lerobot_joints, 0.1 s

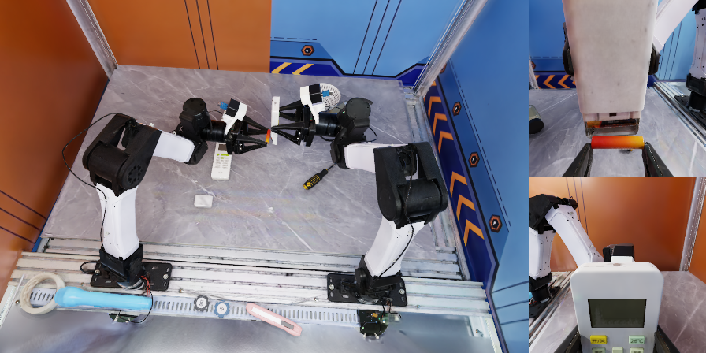R joints 14 106 53 68 -76 17, 346 -51 249, 0 100 6, 100 0 -1, 52. L joints -23 117 59 63 73 -5, 343 -14 180, -10 -99 2, -99 10 2, 42. Camera -162 -40 842, 50 2 -86, 6 -100 1
{"right_j1.pos": 14.0, "right_j2.pos": 105.5, "right_j3.pos": 53.4, "right_j4.pos": 67.8, "right_j5.pos": -75.8, "right_j6.pos": 17.0, "right_grip.pos": 57, "left_j1.pos": -23.1, "left_j2.pos": 117.3, "left_j3.pos": 58.6, "left_j4.pos": 63.4, "left_j5.pos": 72.6, "left_j6.pos": -5.3, "left_grip.pos": 46}

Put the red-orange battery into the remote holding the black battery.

{"right_j1.pos": 14.0, "right_j2.pos": 105.5, "right_j3.pos": 53.4, "right_j4.pos": 67.8, "right_j5.pos": -75.8, "right_j6.pos": 17.0, "right_grip.pos": 13, "left_j1.pos": -24.0, "left_j2.pos": 117.6, "left_j3.pos": 58.8, "left_j4.pos": 63.2, "left_j5.pos": 71.3, "left_j6.pos": -5.0, "left_grip.pos": 42}
